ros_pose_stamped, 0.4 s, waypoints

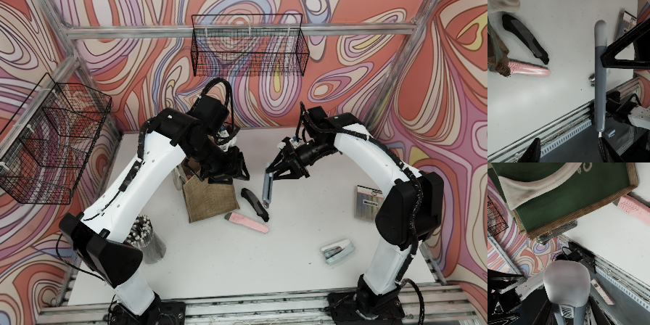R 311 -57 246, -16 84 -52, -25 -54 -80, 29. L 265 42 293, 5 -52 -85, -15 -85 51, 49. Camera -110 46 827, 62 -3 -78, -5 -100 0
right_pose: {position: {x: 0.3110, y: -0.0573, z: 0.2456}, orientation: {x: -0.869, y: 0.072, z: 0.134, w: 0.471}}
right_gripper: {position: 0.0293}
left_pose: {position: {x: 0.2655, y: 0.0423, z: 0.2931}, orientation: {x: 0.959, y: -0.067, z: 0.047, w: 0.270}}
left_gripper: {position: 0.0493}

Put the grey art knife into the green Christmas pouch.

right_pose: {position: {x: 0.3134, y: -0.0573, z: 0.2420}, orientation: {x: -0.870, y: 0.076, z: 0.136, w: 0.468}}
right_gripper: {position: 0.0187}
left_pose: {position: {x: 0.2422, y: 0.0180, z: 0.2932}, orientation: {x: 0.949, y: -0.071, z: 0.044, w: 0.303}}
left_gripper: {position: 0.0503}
